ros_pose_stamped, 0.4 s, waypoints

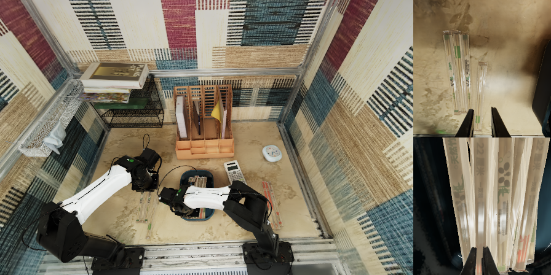R 175 18 28, 16 -4 -99, -15 -99 1, 9. L 250 188 126, 14 1 -99, 0 -100 -1, 19. Camera -112 -59 915, 63 -1 -77, -3 -100 -1
right_pose: {position: {x: 0.1745, y: 0.0179, z: 0.0277}, orientation: {x: 0.994, y: -0.073, z: 0.082, w: 0.013}}
right_gripper: {position: 0.0087}
left_pose: {position: {x: 0.2502, y: 0.1883, z: 0.1259}, orientation: {x: -0.998, y: 0.002, z: -0.068, w: 0.004}}
left_gripper: {position: 0.0187}

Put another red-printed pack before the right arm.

right_pose: {position: {x: 0.1753, y: 0.0162, z: 0.0879}, orientation: {x: 0.994, y: -0.073, z: 0.082, w: 0.012}}
right_gripper: {position: 0.0000}
left_pose: {position: {x: 0.2504, y: 0.1880, z: 0.1262}, orientation: {x: -0.998, y: 0.002, z: -0.068, w: 0.003}}
left_gripper: {position: 0.0182}
